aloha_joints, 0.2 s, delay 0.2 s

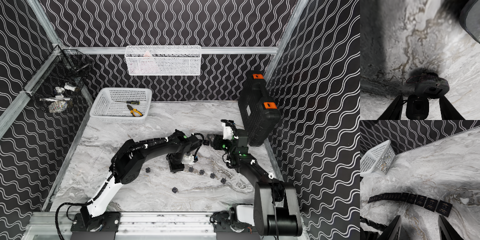R joints 0 74 31 13 -29 18, 361 -227 143, 76 47 -44, 23 -84 -50, 50. L joints -55 136 110 -74 -4 22, 251 -23 16, -5 20 -98, -97 -23 0, 49. Camera -125 -62 879, 63 0 -78, 0 -100 0
[-0.968, 2.377, 1.921, -1.295, -0.076, 0.383, 0.52, -0.001, 1.296, 0.549, 0.233, -0.498, 0.315, 0.53]

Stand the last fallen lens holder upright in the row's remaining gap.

[-0.960, 2.368, 1.925, -1.291, -0.066, 0.384, 0.54, -0.001, 1.296, 0.549, 0.233, -0.498, 0.315, 0.54]
